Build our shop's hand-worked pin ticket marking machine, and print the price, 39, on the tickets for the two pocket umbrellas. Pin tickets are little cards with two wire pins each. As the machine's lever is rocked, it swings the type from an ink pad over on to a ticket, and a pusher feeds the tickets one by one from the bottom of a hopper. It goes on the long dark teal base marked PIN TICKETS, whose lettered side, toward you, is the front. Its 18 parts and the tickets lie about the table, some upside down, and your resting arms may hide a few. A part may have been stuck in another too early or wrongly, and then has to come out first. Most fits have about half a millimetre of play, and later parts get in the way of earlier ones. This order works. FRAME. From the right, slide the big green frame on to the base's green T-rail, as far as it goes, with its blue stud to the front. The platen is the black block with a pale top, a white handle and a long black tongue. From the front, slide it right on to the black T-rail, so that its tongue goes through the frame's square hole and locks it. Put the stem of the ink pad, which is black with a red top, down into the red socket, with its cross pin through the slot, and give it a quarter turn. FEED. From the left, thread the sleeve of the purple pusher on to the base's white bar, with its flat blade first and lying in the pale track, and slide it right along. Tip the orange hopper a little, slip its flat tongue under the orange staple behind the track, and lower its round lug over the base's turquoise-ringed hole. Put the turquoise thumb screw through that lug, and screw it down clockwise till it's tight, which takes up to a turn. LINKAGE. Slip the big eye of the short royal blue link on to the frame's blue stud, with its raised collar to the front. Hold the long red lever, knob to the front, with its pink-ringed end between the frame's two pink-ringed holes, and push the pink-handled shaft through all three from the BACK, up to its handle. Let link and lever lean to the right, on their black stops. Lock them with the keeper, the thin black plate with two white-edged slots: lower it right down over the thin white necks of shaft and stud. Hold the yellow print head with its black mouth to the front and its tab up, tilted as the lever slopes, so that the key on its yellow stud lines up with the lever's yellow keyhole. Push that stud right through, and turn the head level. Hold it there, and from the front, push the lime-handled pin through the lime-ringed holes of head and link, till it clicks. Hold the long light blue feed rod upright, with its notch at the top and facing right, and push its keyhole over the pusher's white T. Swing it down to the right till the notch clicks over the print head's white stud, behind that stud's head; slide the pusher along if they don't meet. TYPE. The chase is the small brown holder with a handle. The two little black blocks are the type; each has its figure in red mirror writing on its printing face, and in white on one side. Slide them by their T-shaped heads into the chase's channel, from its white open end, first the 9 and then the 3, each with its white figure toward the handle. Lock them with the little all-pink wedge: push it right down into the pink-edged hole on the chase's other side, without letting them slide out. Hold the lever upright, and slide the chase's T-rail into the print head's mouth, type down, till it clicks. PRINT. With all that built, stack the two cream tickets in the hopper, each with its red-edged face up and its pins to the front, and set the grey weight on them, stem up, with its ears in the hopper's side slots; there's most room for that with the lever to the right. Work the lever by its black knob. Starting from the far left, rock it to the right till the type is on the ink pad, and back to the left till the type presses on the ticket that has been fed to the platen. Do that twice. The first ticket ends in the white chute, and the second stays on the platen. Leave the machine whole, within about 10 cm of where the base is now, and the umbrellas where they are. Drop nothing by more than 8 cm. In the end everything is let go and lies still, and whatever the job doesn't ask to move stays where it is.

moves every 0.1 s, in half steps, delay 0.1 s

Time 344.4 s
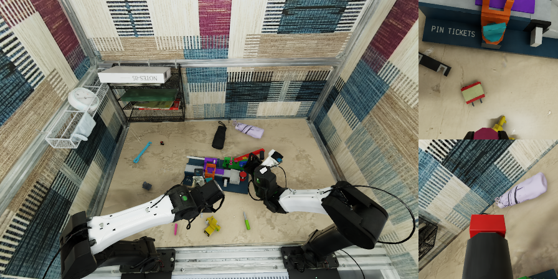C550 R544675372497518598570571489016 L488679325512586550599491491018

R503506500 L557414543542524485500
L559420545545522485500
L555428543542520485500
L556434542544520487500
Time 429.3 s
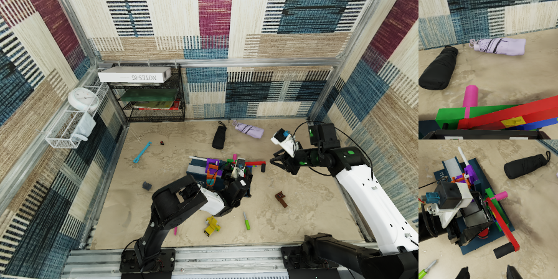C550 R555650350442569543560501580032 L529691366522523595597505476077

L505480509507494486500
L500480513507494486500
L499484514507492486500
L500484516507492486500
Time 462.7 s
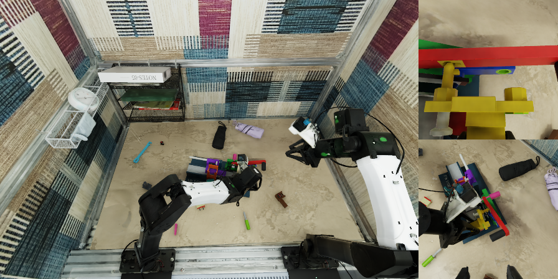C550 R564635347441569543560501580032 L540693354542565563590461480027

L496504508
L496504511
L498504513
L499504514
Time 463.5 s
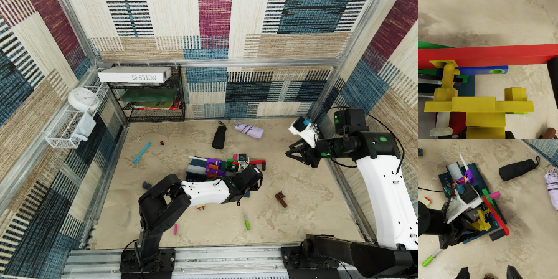C550 R564635347441569543560501580032 L541692354544565562589460479027

L493514516
L493514516
L493514516
L493514516
L493512516
L494512515
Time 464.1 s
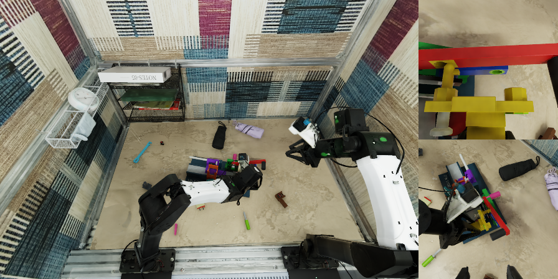C550 R564635347441569543560501580032 L541692354544566562589460479027

L495512512
L495512512
L496510511
L496510511
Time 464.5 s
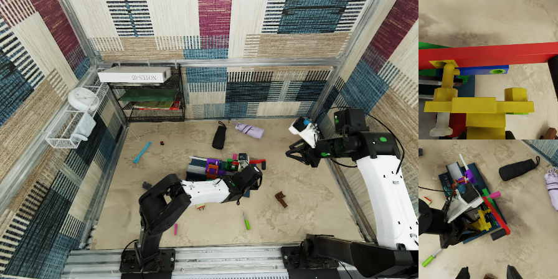C550 R564635347441569543560501580032 L541693354544566561589461478027

L495508512
L495508512
L495508512
L496508511
L496508511
L495506512
L495506512
L495508512
L496506511
L496506511
L494506505498494501500
L490508501497494503500
L490508498497494503500
L490508498496494501500
L490508498496494501500
L490508498497494503500
L490508498497494503500
L490508498497494503500
L490508498497494503500
L489508499497496503500
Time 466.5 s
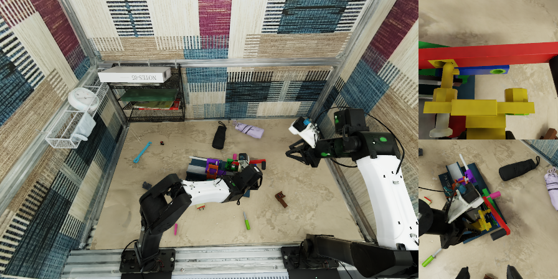C550 R564635347441569543560501580032 L541693355544566561589460479027

L489508499497496505500
L490508498
L496504495
L500500494
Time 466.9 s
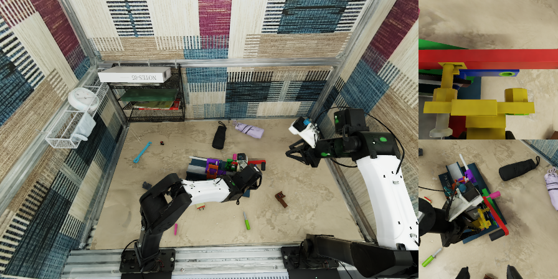C550 R564635347441569543560501580032 L540694355541567562590461482027

L500500494
L500500494
L500500494
L500500494
L502500496
L502500496
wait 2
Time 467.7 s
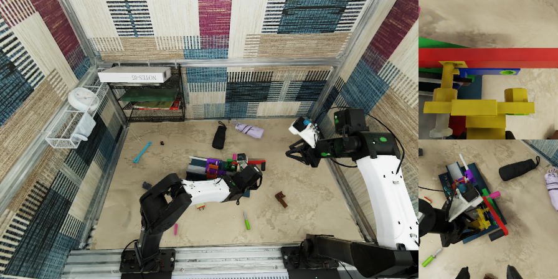C550 R564635347441569543560501580032 L540694355540568561591462482027

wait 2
L501498502500502497500
L500496503
L500496500
L500496497
L500496497
L502494496
L503496497
L506496498
L504496499
L503498500
L500500503
L498500501
L497500503
L495498504
L497496503
L500492503
L501494507
L502496512
L502498514
L504498517
L504498517
L503498516
L502500514
L502500512
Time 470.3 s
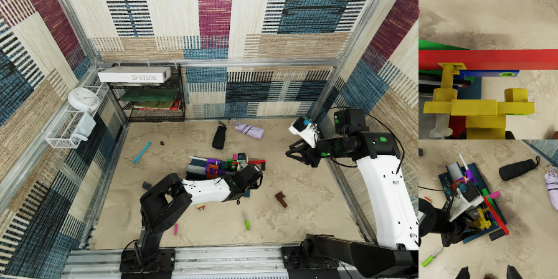C550 R564635347441569543560501580032 L540694355541568561591462482027

L502500512
L500500513
L502500512
L501502510
L500502506
hold
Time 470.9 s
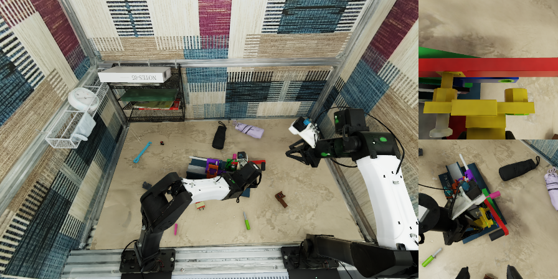C550 R564635347441569543560501580032 L540694357542567561590461481027

hold
hold
L500502506500500500507
L501500510
L500500516
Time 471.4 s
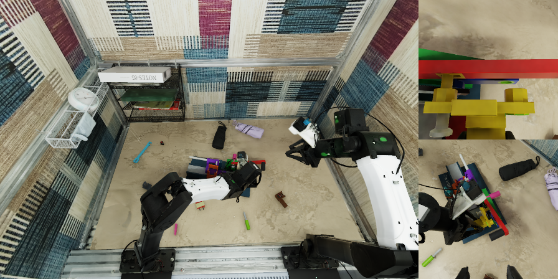C550 R564635347441569543560501580032 L540694357542567561590461481027

L500498518501498502500
L500498516
L499498511
L498498507
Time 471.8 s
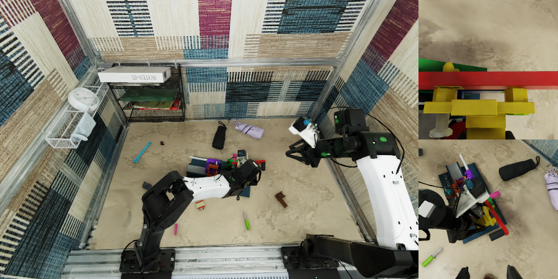C550 R564635347441569543560501580032 L541694359542567561590461481027

L498498507
L498498507
L498498507
L498498507
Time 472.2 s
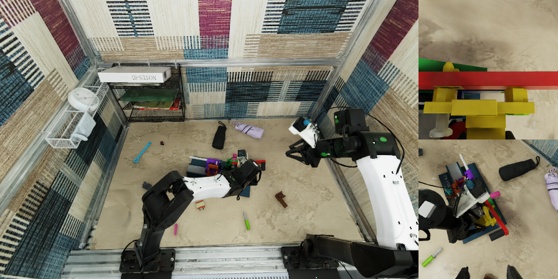C550 R564635347441569543560501580032 L541694359542567561590461481027

L498498507
L498498507
L498500507
L500498506
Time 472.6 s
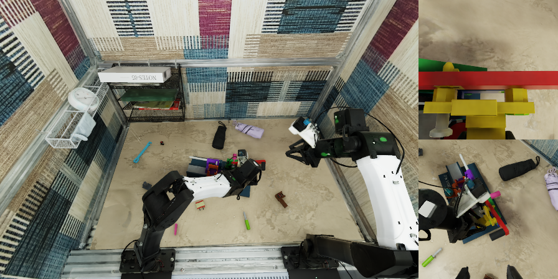C550 R564635347441569543560501580032 L541693359542568561590461481027

L500498506
L498498504
L500498506
L498498504
L498498504
L498498504
L498498504
L498498504
L495502507502498509505
L492506506504498517500
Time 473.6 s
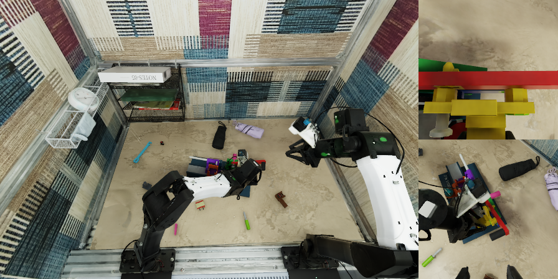C550 R564635347441569543560501580032 L541693359541568561590462481027

L492508506505498525500
L491508502506498526500
L490508498506498526500
L489508496506498526500
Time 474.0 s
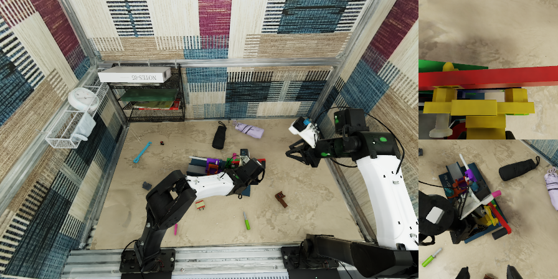C550 R564635347441569543560501580032 L541694361535570562594471481027

L489508496505498527500
L489506496506498529500
L489506496506500529500
L488506495505500527500
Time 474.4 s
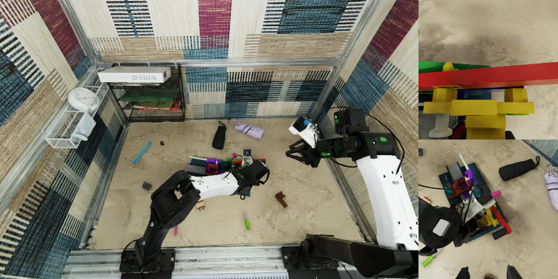C550 R564635347441569543560501580032 L541695361526572565597482481027

L489506496505500527500
L489506496505500527500
L491506492504500526500
L491504492504500523500
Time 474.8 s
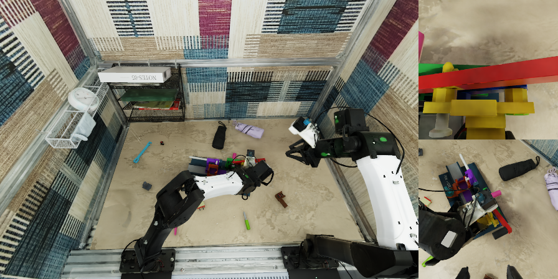C550 R564635347441569543560501580032 L540696361518573566598494481027

L492504491504500520500
L492504488503500519500
L495504488501502517500
L498504486501502517500
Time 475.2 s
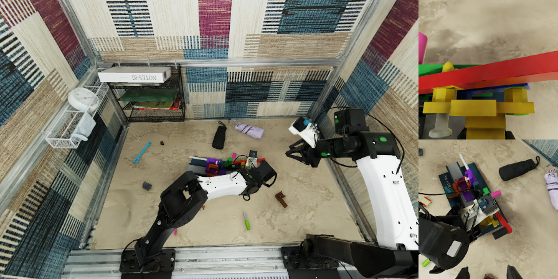C550 R564635347441569543560501580032 L540697361512572568598501481027

L498504486500502513500
L500502487499502508500
L501502486497502505500
L501500486
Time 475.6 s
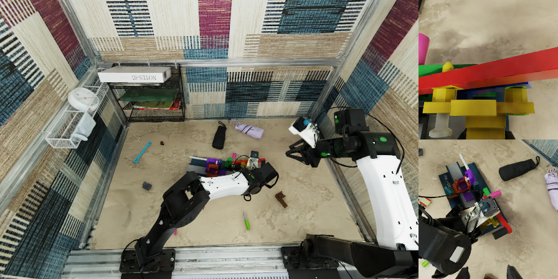C550 R564635347441569543560501580032 L540697361510572569598505481027

L501500486
L501500486
L501500486
L501502486
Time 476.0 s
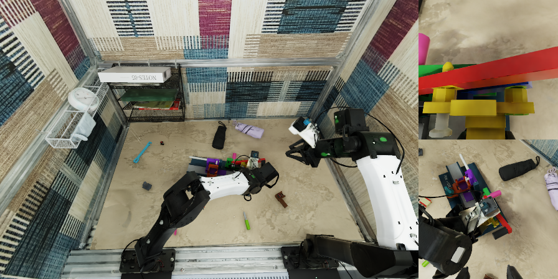C550 R564635347441569543560501580032 L540697361509573568598506481027

L501502486
L502500487
L501500489
L502500490
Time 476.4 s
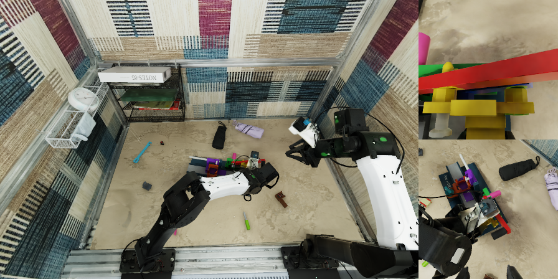C550 R564635347441569543560501580032 L540697361508573568598507481027

L502500493
L500500494
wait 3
L502500499
L502502499501500502500
L503502500501500502518
L501502502500500500518
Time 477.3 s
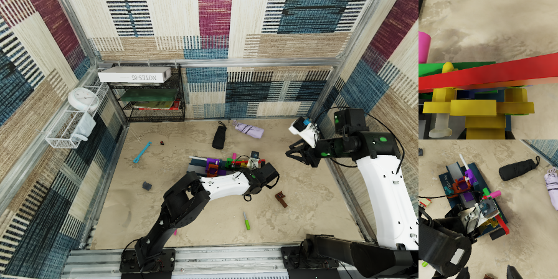C550 R564635347441569543560501580032 L539697361507573568598508481032

L504502502500500500511
L507502502
L508500501
L507504502
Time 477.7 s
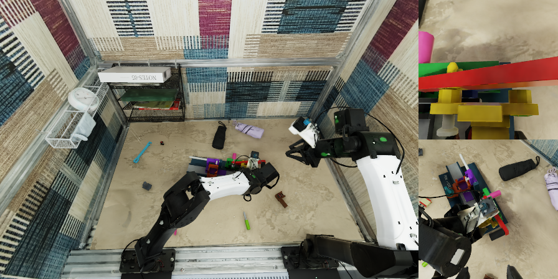C550 R564635347441569543560501580032 L539696361507573568598509481044

L506506500
L506504500
L506500500
L506498500
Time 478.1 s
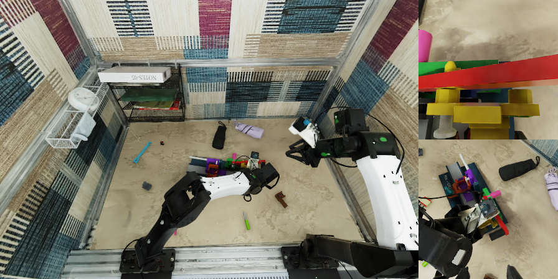C550 R564635347441569543560501580032 L539697361506573568598510481044

L506496500
L504498502
hold
hold
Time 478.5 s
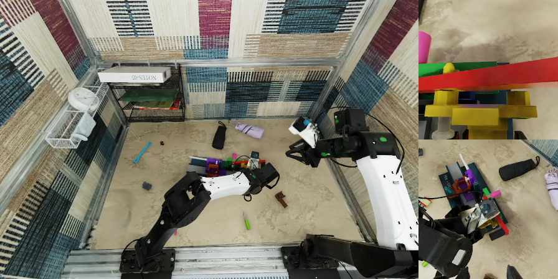C550 R564635347441569543560501580032 L539697361507573568598509481044

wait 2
R507502496494506502500 L495486488498500501500
R514504491490510506500 L490474479497498505500
R528506487484518509500 L490456469
R537508485481522511500 L490440464498498501500
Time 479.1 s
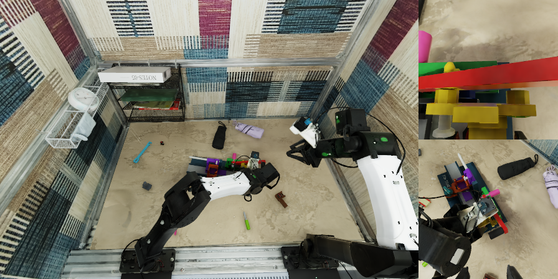C550 R567635347443570544563503577032 L540696360506574567598509481044

R537506482478524514500 L490442454496496498500
R532504479479522515500 L487442448496492495500
R524502479482520515500 L493454436492486494500
R519500482485516513500 L494470421488482492500
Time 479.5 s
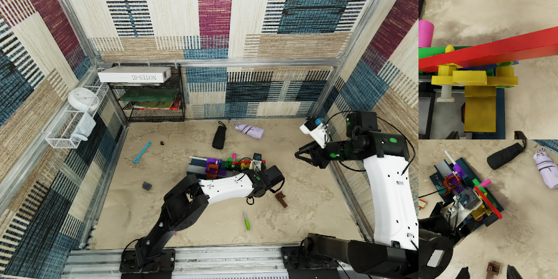C550 R574636346446571545573513567032 L541692353506576565598507483044

R508498485489512512500 L492486410485480492495
R501496486492508509500 L487498404485480494495
R498496488494504508500 L485500408483480496500
R497496490496502508500 L482500408483478496500
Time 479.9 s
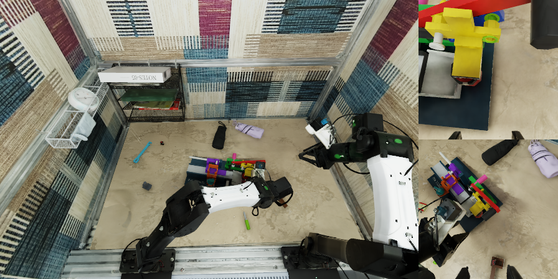C550 R576637345447572545576517562032 L543693339505579561599502490039

R495494491498502507500 L478500406485476497500
R494494492498500507500 L475502409485476497500
R492494491 L471504407486476502495
R492494491 L467504405485476504495
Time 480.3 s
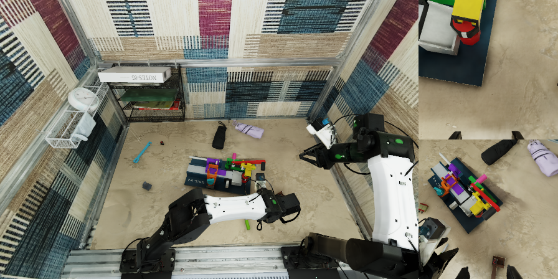C550 R577637345447571545577518562032 L543694325503583556600497499037

R494496492 L465504412487476506500
R496496495 L460508416488478508500
R497496497 L458512426491480511500
L456514435492482512500
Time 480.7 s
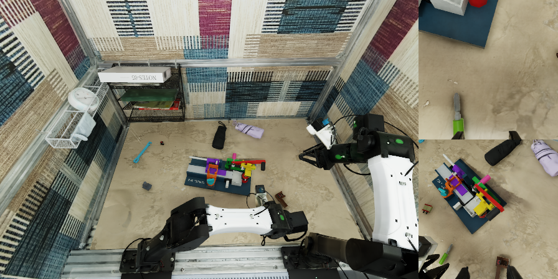C550 R576637344445571544576521562032 L542693312501585552599494508035

L460512450495484512500
L461510460496486514500
L463508466496490514500
L464506470496492514500
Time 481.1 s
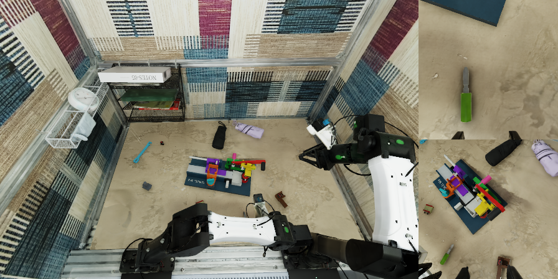C550 R576636344445570545576521561032 L541694305498586551599494515035

L465504472496494514500
L467504473497494515500
L468504480499496514500
L468506480499498514500
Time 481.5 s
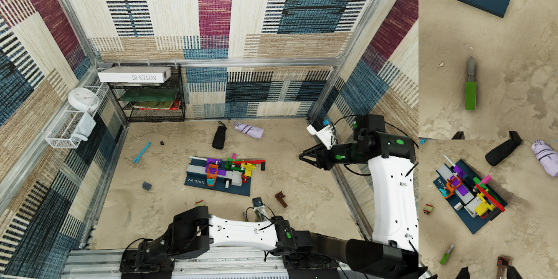C550 R576636344445570545576521561032 L540694302497586550598494518035

L465506480497498515500
L465506480499498517500
L464506486499498517500
L468506490499500517500
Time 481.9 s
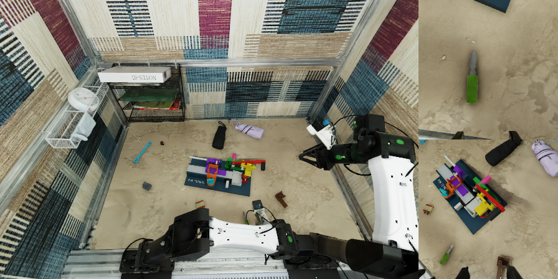C550 R576636344445570545576521562032 L540694300496587550598494519035

L469506495497500515500
L469506495497500515500
L469506495499500514500
L473504496499500514500
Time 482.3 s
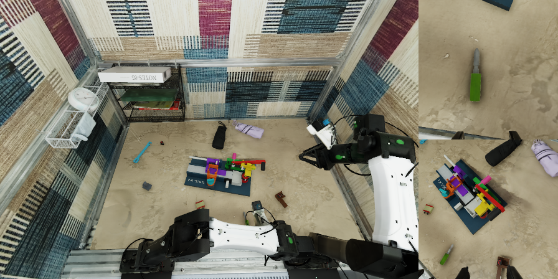C550 R576636344445570545576521562032 L539694300494587549598495519035

L479504497499502511500
L485504497499502508500
L492504496
L496504498
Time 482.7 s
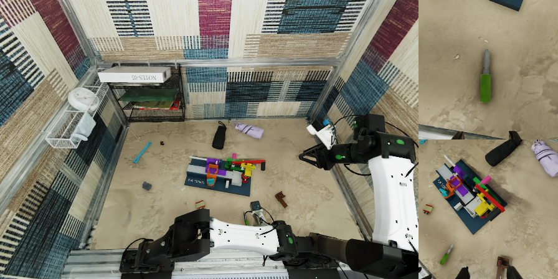C550 R576636344445570545576521562032 L537694299491587549598500519035

L497504500
hold
hold
hold
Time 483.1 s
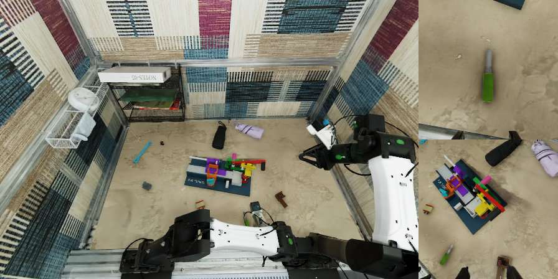C550 R576636344445570545576521562032 L536695299490587549598500519035

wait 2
L508520509500502497500
L511540517500504494500
L511554522500504494500
L512554524502504493500
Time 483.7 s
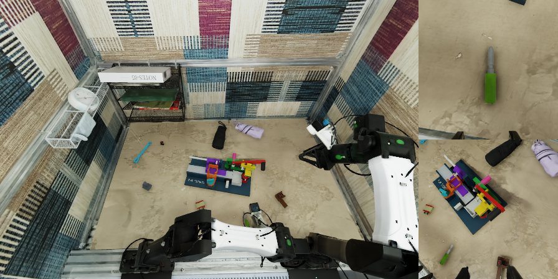C550 R576636344445570545576521562032 L535700299490586549599502516035

L516534525502502490500
L516530525502500490500
L517526523502500490500
L514520520502500493500
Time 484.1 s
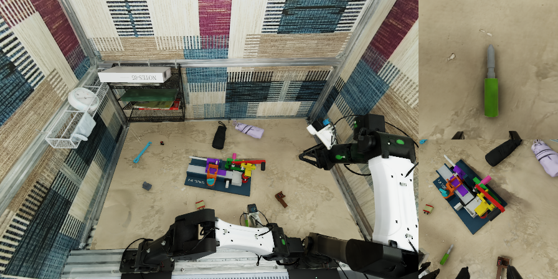C550 R576636344445570545576521562032 L535706301491587549599501516035

L510522521503500495500
L510520521
L507518520
L508516519
